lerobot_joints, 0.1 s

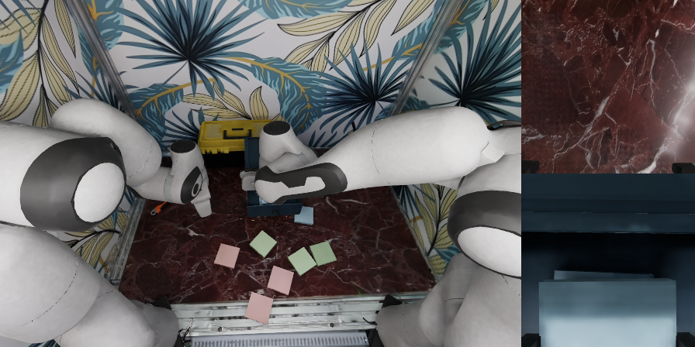R joints 6 12 -17 -126 5 137 82, 392 13 204, -1 0 -100, 7 -100 0, 72. L joints 25 6 19 -153 -5 158 102, 409 271 125, 0 0 -100, -92 -38 0, 78. Camera -67 64 872, 63 -2 -78, -1 -100 1
{"right_j1.pos": 6.3, "right_j2.pos": 11.8, "right_j3.pos": -16.5, "right_j4.pos": -126.3, "right_j5.pos": 5.2, "right_j6.pos": 137.2, "right_j7.pos": 81.6, "right_grip.pos": 92, "left_j1.pos": 25.4, "left_j2.pos": 6.1, "left_j3.pos": 18.5, "left_j4.pos": -152.5, "left_j5.pos": -4.9, "left_j6.pos": 158.2, "left_j7.pos": 102.5, "left_grip.pos": 99}

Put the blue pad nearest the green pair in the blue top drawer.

{"right_j1.pos": 6.1, "right_j2.pos": 14.4, "right_j3.pos": -16.6, "right_j4.pos": -126.0, "right_j5.pos": 6.1, "right_j6.pos": 139.7, "right_j7.pos": 82.3, "right_grip.pos": 89, "left_j1.pos": 25.4, "left_j2.pos": 6.1, "left_j3.pos": 18.5, "left_j4.pos": -152.5, "left_j5.pos": -4.9, "left_j6.pos": 158.2, "left_j7.pos": 102.5, "left_grip.pos": 100}
